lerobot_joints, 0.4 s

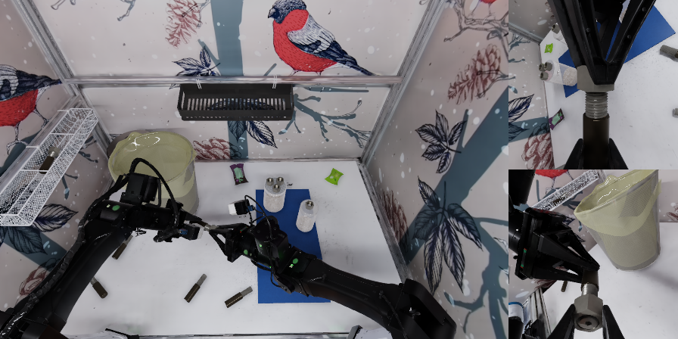R joints 52 82 49 19 -7 28, 262 67 255, 49 85 -21, 70 -52 -49, 26. L joints -13 78 72 -52 38 97, 294 131 243, 27 -69 -68, -76 28 -58, 21. Camera -83 -33 894, 67 0 -75, 0 -100 0
{"right_j1.pos": 52.2, "right_j2.pos": 81.8, "right_j3.pos": 49.2, "right_j4.pos": 19.5, "right_j5.pos": -7.4, "right_j6.pos": 27.8, "right_grip.pos": 27, "left_j1.pos": -12.8, "left_j2.pos": 78.1, "left_j3.pos": 71.9, "left_j4.pos": -52.3, "left_j5.pos": 38.4, "left_j6.pos": 97.5, "left_grip.pos": 23}

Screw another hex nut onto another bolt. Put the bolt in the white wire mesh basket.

{"right_j1.pos": 51.8, "right_j2.pos": 81.8, "right_j3.pos": 49.3, "right_j4.pos": 20.8, "right_j5.pos": -8.1, "right_j6.pos": 74.7, "right_grip.pos": 0, "left_j1.pos": -12.8, "left_j2.pos": 77.8, "left_j3.pos": 71.9, "left_j4.pos": -50.4, "left_j5.pos": 38.7, "left_j6.pos": 97.9, "left_grip.pos": 0}
